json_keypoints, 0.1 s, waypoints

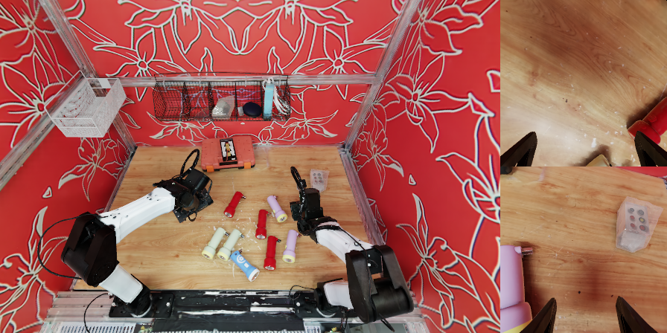R 343 -266 85, 74 -5 -67, 8 -98 17, 61. L 319 157 100, 36 6 -93, 52 -84 15, 93. Camera -127 -66 882, 64 1 -77, 0 -100 -1
{"right": {"points": [254.3, -260.2, 164.6, 340.2, -226.6, 77.8, 346.7, -306.2, 91.2]}, "left": {"points": [275.5, 150.5, 211.5, 348.7, 109.9, 108.5, 289.4, 205.1, 91.3]}}

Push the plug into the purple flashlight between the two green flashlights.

{"right": {"points": [255.0, -249.5, 173.0, 333.5, -209.5, 82.2, 344.6, -288.1, 92.4]}, "left": {"points": [275.2, 135.6, 216.7, 333.7, 98.5, 103.5, 260.4, 184.5, 94.2]}}
